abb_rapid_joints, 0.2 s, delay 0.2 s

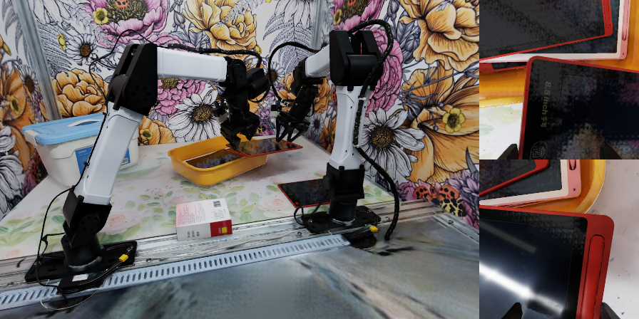R joints -6 96 77 -65 -22 -26, 321 -272 125, 14 36 -92, 38 -88 -28, 59. L joints -61 121 113 -62 -15 -89, 267 -103 146, 39 -17 -91, 43 -84 34, 60. Camera -489 86 411, 90 -22 -39, -23 -97 0
T_ROB_R: MoveAbsJ [-6.0,95.5,76.6,-65.0,-22.0,-25.6], vmax, fine, tool0;
T_ROB_R: g_MoveTo 58.9;
T_ROB_L: MoveAbsJ [-61.5,120.5,112.8,-61.7,-15.1,-89.2], vmax, fine, tool0;
T_ROB_L: g_MoveTo 60.3;

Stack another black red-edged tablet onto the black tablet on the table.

T_ROB_R: MoveAbsJ [-22.9,76.2,58.3,-68.7,-27.5,-30.9], vmax, fine, tool0;
T_ROB_R: g_MoveTo 58.8;
T_ROB_L: MoveAbsJ [-70.0,122.6,116.4,-49.0,-10.6,-83.5], vmax, fine, tool0;
T_ROB_L: g_MoveTo 60.1;
